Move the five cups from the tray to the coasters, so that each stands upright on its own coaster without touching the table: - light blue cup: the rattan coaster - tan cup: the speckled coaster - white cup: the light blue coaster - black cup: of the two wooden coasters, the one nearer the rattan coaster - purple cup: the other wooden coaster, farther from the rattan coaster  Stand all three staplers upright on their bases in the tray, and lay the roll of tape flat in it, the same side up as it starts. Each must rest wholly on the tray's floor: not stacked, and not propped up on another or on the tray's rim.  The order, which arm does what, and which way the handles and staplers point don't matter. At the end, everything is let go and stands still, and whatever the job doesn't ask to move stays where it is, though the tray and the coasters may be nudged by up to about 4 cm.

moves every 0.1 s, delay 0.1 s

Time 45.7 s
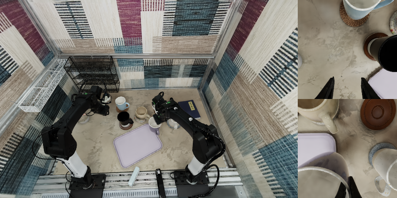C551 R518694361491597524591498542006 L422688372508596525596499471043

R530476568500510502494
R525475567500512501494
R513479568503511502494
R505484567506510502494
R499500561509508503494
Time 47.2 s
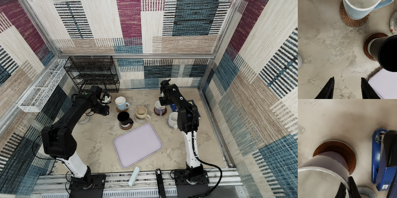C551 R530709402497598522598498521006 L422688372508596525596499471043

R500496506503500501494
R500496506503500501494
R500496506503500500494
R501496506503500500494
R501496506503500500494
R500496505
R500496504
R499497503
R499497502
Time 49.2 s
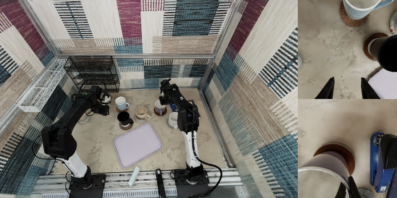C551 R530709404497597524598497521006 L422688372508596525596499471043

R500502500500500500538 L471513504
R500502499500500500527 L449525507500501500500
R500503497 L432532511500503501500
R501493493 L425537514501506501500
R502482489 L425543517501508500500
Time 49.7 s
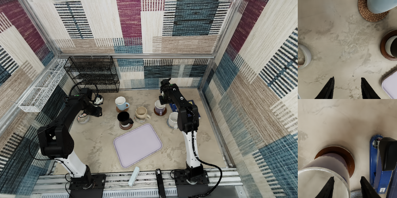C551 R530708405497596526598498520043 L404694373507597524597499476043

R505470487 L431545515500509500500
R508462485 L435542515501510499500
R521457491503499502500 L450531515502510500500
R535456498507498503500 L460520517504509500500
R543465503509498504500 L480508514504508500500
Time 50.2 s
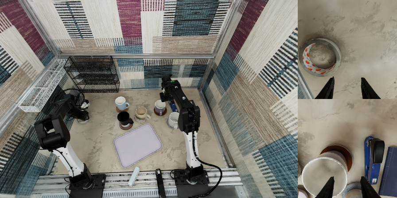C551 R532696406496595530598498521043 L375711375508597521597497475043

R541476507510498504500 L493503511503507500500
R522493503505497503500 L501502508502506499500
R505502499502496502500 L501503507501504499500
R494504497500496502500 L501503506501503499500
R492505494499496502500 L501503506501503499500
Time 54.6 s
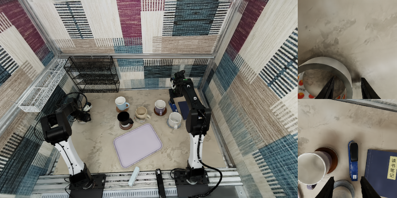C551 R545687407491591539598500522043 L373726381510597523595498468033

L500499500500500500478
L500499501501500500490
L500499501501500500490
L500499501501500500490
hold
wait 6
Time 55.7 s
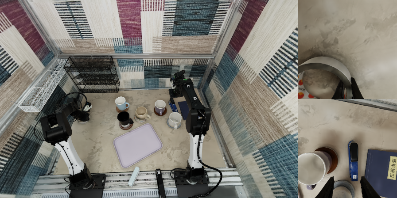C551 R545688408491592539598500522043 L373726381510597523595498468010

L501488501
L501478501
L515468492
L528458484
L549454472
L562457462
L568467456
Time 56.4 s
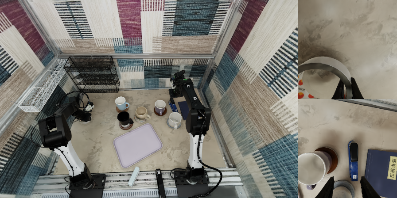C551 R545688408491592539598500522043 L385716374511597523594497466010

L567474456500496500490
L565480456500493501490
L564483456500491501490
L563488457501489501490
L562492458501487501490
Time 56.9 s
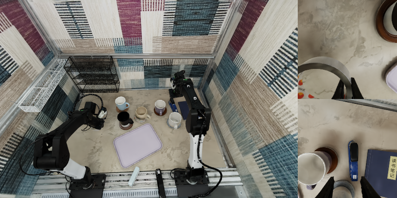C551 R545688408491592539598500522043 L416708354512597523593497463010

L562497460502485501490
L563500463503484501490
L564505465504484500490
L565507468505484498490
L567512470505487497490
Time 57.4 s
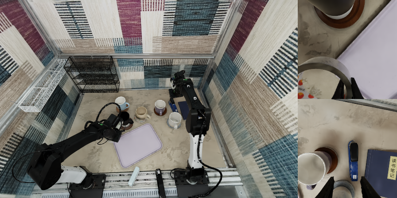C551 R545688408491592539598500522043 L447709333511597522594497466010

L569518472505491496490
L555527481504493497490
L541529490505495498490
L520526501504494499490
L505524505503495501490
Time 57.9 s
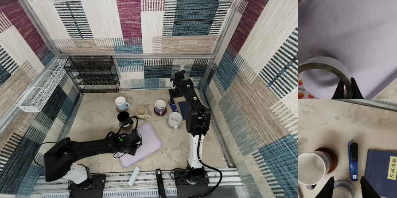C551 R545688408491592539598500522043 L470719319513597523594495466010

L499515505502497502490
L498508503501500502490
L500502504
L500501505
L499501504
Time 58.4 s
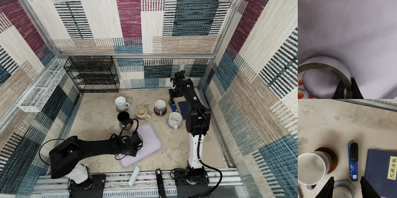C551 R545688408491592539598500522043 L470724318512597522595496468010

L499501504
L499501504
L499501504
L499501504
L500500504
L500499504
L501498503
L502498503
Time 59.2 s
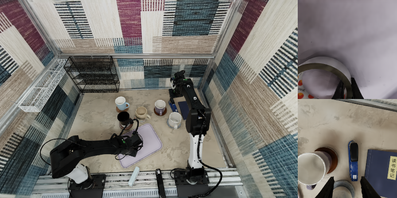C551 R545688408491592539598500522043 L469725318511597523595497468010

L502498502
L502498502
hold
hold
hold
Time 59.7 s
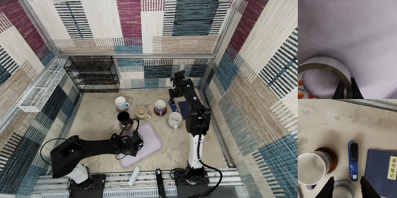C551 R545688408491592539598500522043 L470724319511597523594497467010

hold
hold
L499501499500500500534
L499502499500500500534
L499502500500499500525
L499501500
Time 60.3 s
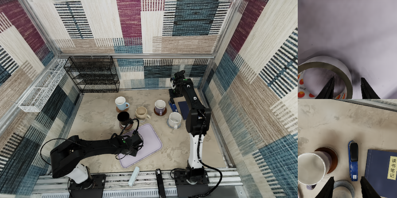C551 R545688408491592539598500522043 L470724319511597524594497467043

L498488496
L497476493
L496462483500500500500
L498452473499500500500
L500457448495502502500
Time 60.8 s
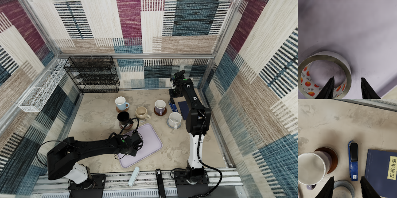C551 R545688408491592539598500522043 L470718317511596524594497466043

L500467428490504506500
L499482416486504510500
L497491416485503512500
L496497432486500510500
L494502446489497509500
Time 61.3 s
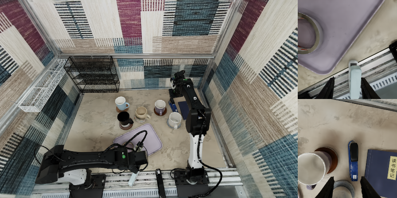C551 R545688408491592539598500522043 L477705290510598515588498453043

L491503469492495507500
L491501484494494505500
L492500492496495503500
L494501494497496502500
L495501494497497502500
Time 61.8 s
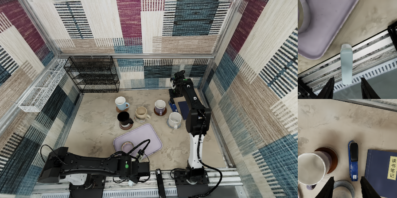C551 R545688408491592539598500522043 L476706281505599509589499455043

L495501494497498502500
L495501495497499502500
L497501496
L498500498
hold
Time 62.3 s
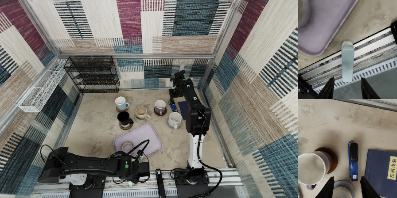C551 R545688408491592539598500522043 L475706280504600507590500457043

hold
hold
hold
L500513500501500500514
L500527500501500500514
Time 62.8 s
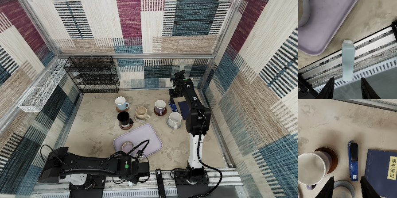C551 R545688408491592539598500522043 L475706280503600506590500457046

L500538501501500500508
L501542502
L505532503
L507521503501500496500
L507512503501500496500
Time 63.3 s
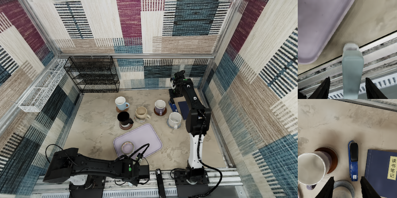C551 R545688408491592539598500522043 L473718279500600506590502456057

L504508503501500497500
L501507503
L499506503
L498506503
L497506503
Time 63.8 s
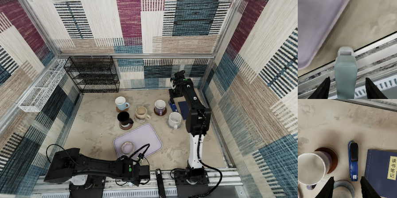C551 R545688408491592539598500522043 L475719279504600506590499456057

L497506503
L497504502
L499502502
hold
hold
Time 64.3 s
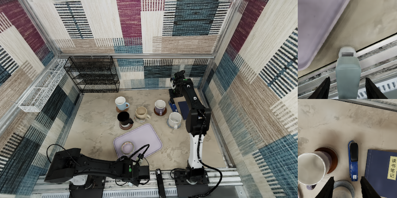C551 R545688408491592539598500522043 L475721279503600506590500456057

hold
hold
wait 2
L499500501500500500460
L499500501500500500460
L500500500500500500461
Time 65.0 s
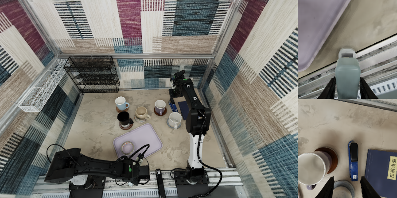C551 R545688408491592539598500522043 L475721280504600507590500456039

L500500500500500500474
L500500500500500500475
L500500500500500500475
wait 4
L501490500
L501480500
L504468509500501499490
L508458517
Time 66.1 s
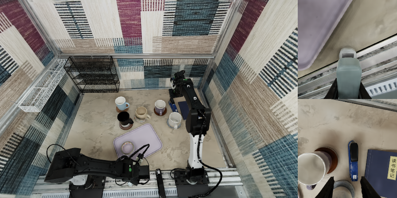C551 R545688408491592539598500522043 L474720280502600507590501456026

L515457538500510497490
L517462554500520498490
L519475567500533499490
L521488569499543501490
L523499567498549502490
